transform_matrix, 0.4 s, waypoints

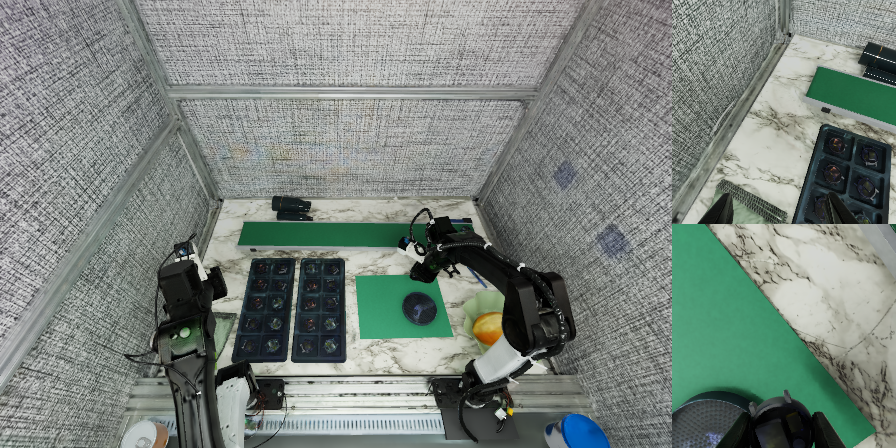R 331 -202 82, 19 28 -94, 78 -63 -3, 36. L 220 393 267, 78 32 -54, 38 -93 0, 52. Camera -131 69 885, 64 -1 -77, -1 -100 1
right matrix: 0.601 0.776 0.191 0.331 0.725 -0.630 0.276 -0.202 0.335 -0.027 -0.942 0.082; gripper: 0.036
left matrix: 0.504 0.377 0.777 0.220 0.202 -0.926 0.318 0.393 0.840 -0.003 -0.543 0.267; gripper: 0.052

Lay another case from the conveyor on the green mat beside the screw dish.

right matrix: 0.397 0.903 0.162 0.244 0.831 -0.429 0.355 -0.128 0.390 -0.007 -0.921 0.084; gripper: 0.025
left matrix: 0.504 0.377 0.777 0.220 0.203 -0.926 0.319 0.393 0.840 -0.003 -0.543 0.267
